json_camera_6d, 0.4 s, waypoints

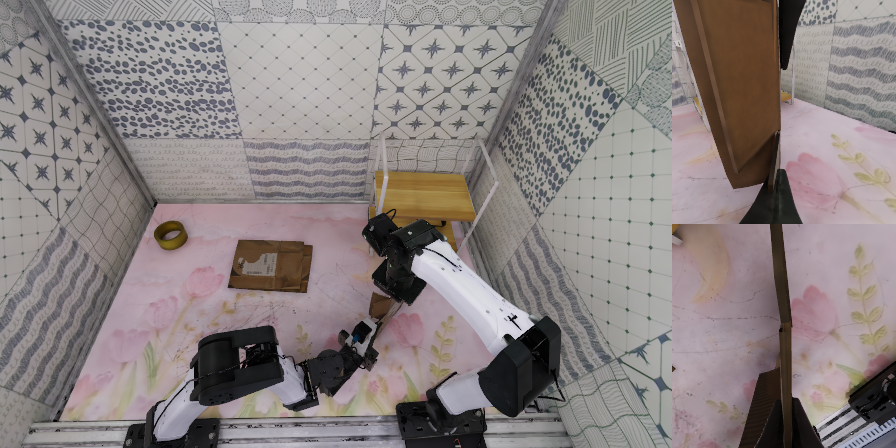R 141 165 774, 8 54 84, 75 52 -40, 3. L 102 251 807, 68 -55 48, 73 54 -41, 1. Camera 888, 2 -65 -76
{"right": {"position": [0.141, 0.165, 0.774], "rotation": [0.651, -0.665, 0.366, 0.755, 0.519, -0.401], "gripper": 0.003}, "left": {"position": [0.102, 0.251, 0.807], "rotation": [0.032, -0.636, -0.771, 0.734, 0.539, -0.414], "gripper": 0.001}}

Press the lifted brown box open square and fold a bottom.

{"right": {"position": [0.129, 0.165, 0.766], "rotation": [0.660, -0.628, 0.412, 0.749, 0.512, -0.420], "gripper": 0.030}, "left": {"position": [0.104, 0.252, 0.807], "rotation": [0.032, -0.636, -0.771, 0.734, 0.539, -0.414], "gripper": 0.000}}
